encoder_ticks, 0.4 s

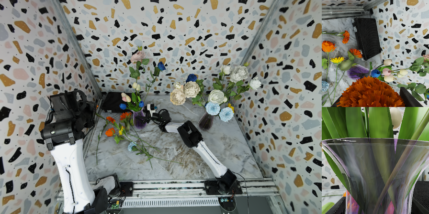R joints 39 163 116 75 -44 20, 435 199 149, 5 94 33, 100 -5 0, 75. L joints 16 65 101 -74 7 -67, 254 362 408, 80 11 -60, 60 -23 76, 57. Camera -130 61 881, 64 -2 -76, -2 -100 1
2496,3905,3369,2901,1545,2280,75,2234,2790,3202,1208,2126,1286,57

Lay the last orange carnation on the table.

2496,3905,3369,2901,1545,2280,69,2186,2749,3079,1193,2034,1201,51
